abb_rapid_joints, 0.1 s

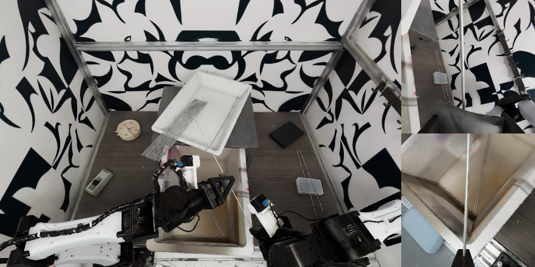R joints 107 56 74 -84 31 64, 33 -109 282, 39 48 -79, 62 -77 -16, 2. L joints -78 58 54 -5 -23 -66, 144 -27 357, 58 -80 -17, -28 -38 88, 61. Camera -106 48 903, 61 -1 -79, 0 -100 1
T_ROB_R: MoveAbsJ [106.9,56.1,74.3,-84.3,30.9,64.2], vmax, fine, tool0;
T_ROB_R: g_MoveTo 2.1;
T_ROB_L: MoveAbsJ [-77.8,58.5,54.4,-4.6,-22.9,-66.4], vmax, fine, tool0;
T_ROB_L: g_MoveTo 60.9;

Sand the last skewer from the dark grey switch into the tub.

T_ROB_R: g_MoveTo 0.0;
T_ROB_L: MoveAbsJ [-77.6,58.1,55.0,-6.7,-22.1,-66.3], vmax, fine, tool0;
T_ROB_L: g_MoveTo 56.8;
